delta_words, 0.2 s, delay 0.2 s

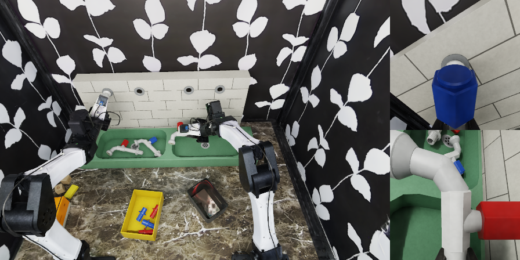R -27 736 636, -72 63 31, -7 -50 86, 18. L -383 596 656, -7 10 99, 87 49 1, 21. Camera 889, 0 74 67, 100 0 0

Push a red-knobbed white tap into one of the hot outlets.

R left 23 up 7 away 2 tipaway 5 ccw 7 tipleft 3 close 18 L left 2 away 4 ccw 1 tipleft 11 close 21
